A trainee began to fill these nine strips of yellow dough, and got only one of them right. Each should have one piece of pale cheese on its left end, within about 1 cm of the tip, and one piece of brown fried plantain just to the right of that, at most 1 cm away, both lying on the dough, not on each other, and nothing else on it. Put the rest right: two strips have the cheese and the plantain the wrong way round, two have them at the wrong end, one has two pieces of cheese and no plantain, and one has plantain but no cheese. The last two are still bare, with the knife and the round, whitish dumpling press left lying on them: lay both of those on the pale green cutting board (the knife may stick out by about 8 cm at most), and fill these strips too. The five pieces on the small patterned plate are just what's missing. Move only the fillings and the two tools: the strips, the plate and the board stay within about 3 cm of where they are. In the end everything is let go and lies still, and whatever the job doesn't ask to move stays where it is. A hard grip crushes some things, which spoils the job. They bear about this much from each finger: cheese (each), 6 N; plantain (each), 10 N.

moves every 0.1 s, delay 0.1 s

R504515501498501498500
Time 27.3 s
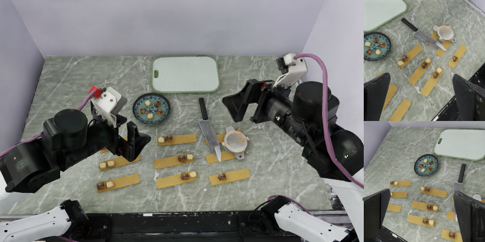C559 R540636352451527583585534539088 L478651338566532568574486435088

R507530503496501495500
R510542504495501493500
R508528503497500495500
R508523501500499495461
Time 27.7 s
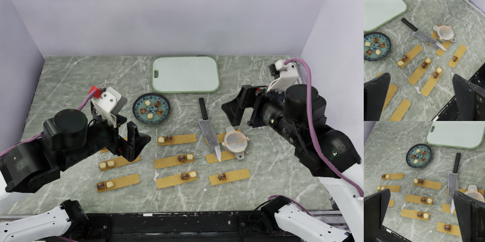C559 R542648354455537582588532534088 L478651338566532568574486435088

R507523501501499495461
R509534503499499494472
R506523504500499495500
R506522506501499496500
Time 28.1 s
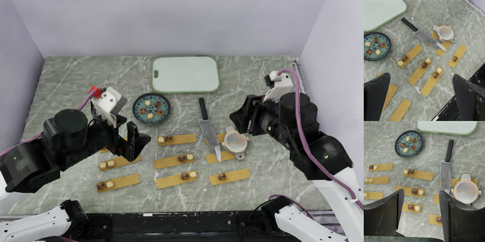C559 R545659353459544580591529531049 L478651338566532568574486435088

R506522506502499495500
R508533506500499494500
R506521505501499495500
R505520506501499496500
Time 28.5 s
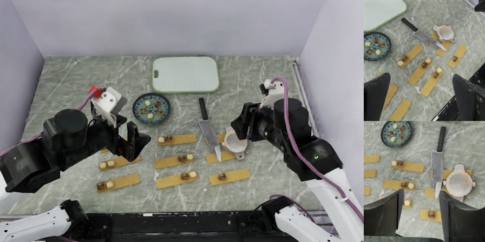C559 R548671354463551578593524529049 L478651338566532568574486435088

R506521507502499495500
R508532508500499494500
R507523507501499495500
R506521508502499495500
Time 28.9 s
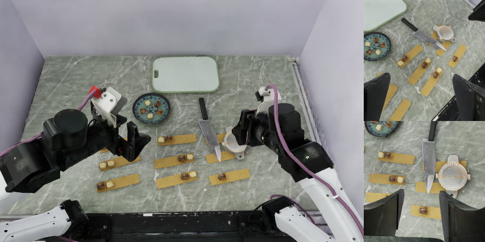C559 R551682355467557575594520527049 L478651338566532568574486435088

R506522509502499495500
R508531509501499494500
R507522508501499495500
R506522509501499495500
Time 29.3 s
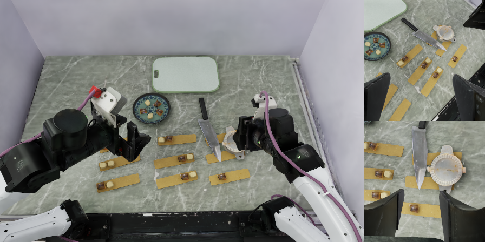C559 R553693355471562573595516525049 L478651338566532568574486435088

R506523511502499495500
R508534511500500494500
R507525509501500495500
R507523510501500495500
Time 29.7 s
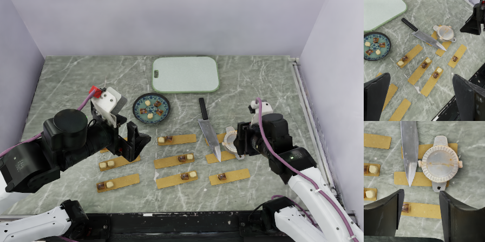C559 R556703355474567570596512524049 L478651338566532568574486435088

R507524512502500494500
R509530512501501493500
R508524511502501494500
R508518511503501495500
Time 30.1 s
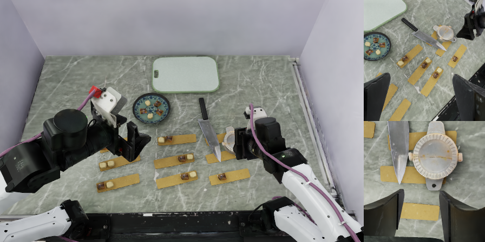C559 R557714356478572565597508524049 L478651338566532568574486435088

R507512513504501495500
R506513512504501495500
R506513510503501495500
R505508509503500496500
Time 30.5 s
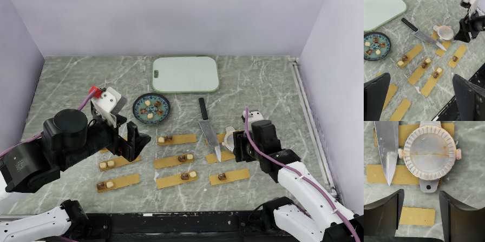C559 R559721357481574564597505523049 L478651338566532568574486435088

R503504509504500498500
R502503509504500499500
R502505507504500499500
R503506507504500499500
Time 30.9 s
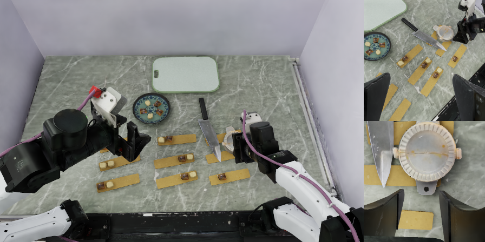C559 R559724357482575564597503523049 L478651338566532568574486435088

R502505507504500499500
R502503507504500499500
R501500507504500499500
R501498507504500499500
